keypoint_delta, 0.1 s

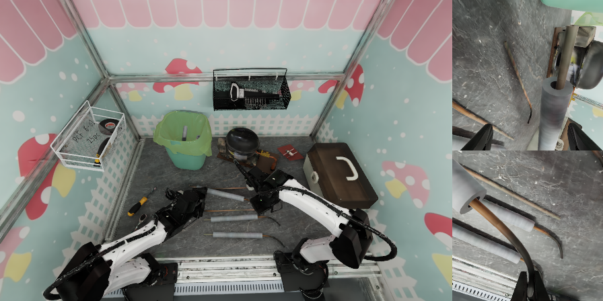R 160 770 316, -3 100 6, 87 -1 49, 5. L -89 789 374, 36 58 73, 18 -81 55, 71. Camera 908, 1 77 63, 100 -2 0

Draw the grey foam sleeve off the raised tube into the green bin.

R500500500504500503496501498 L512506528502491496514475519
